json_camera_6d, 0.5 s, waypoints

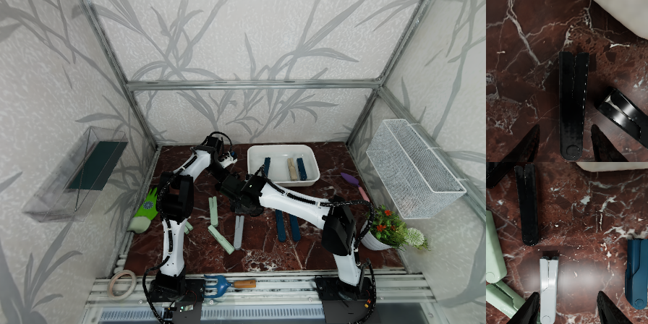R 24 184 825, 1 36 93, 100 3 -2, 54. L -98 70 1008, 25 43 87, 65 59 -48, 51. Camera 882, -1 -64 -77
{"right": {"position": [0.024, 0.184, 0.825], "rotation": [0.034, -0.933, 0.360, 0.999, 0.030, -0.018], "gripper": 0.054}, "left": {"position": [-0.098, 0.070, 1.008], "rotation": [0.716, -0.685, 0.135, 0.652, 0.587, -0.481], "gripper": 0.051}}

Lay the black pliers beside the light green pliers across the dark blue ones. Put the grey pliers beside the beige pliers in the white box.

{"right": {"position": [-0.010, 0.234, 0.814], "rotation": [0.066, -0.935, 0.348, 0.997, 0.049, -0.056], "gripper": 0.054}, "left": {"position": [-0.098, 0.074, 1.007], "rotation": [0.712, -0.688, 0.142, 0.652, 0.571, -0.498], "gripper": 0.052}}
